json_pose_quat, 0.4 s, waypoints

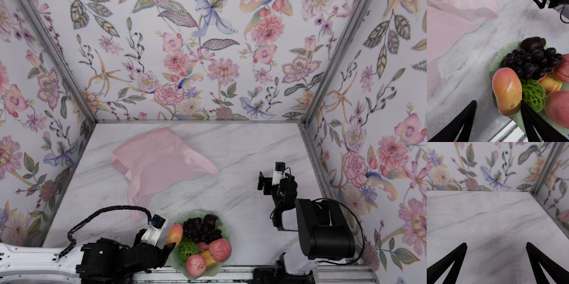R 370 -314 82, 95 -1 -33, 0 -100 3, 94. L 107 96 95, 58 -45 -68, -53 -84 10, 70. Camera -127 -62 884, 64 -1 -77, 0 -100 1
{"right": {"position": [0.370, -0.314, 0.082], "rotation": [0.012, 0.814, 0.006, 0.580], "gripper": 0.094}, "left": {"position": [0.107, 0.096, 0.095], "rotation": [0.155, 0.886, -0.237, 0.368], "gripper": 0.070}}

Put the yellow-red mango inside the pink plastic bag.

{"left": {"position": [0.112, 0.072, 0.089], "rotation": [0.188, 0.874, -0.254, 0.368]}}
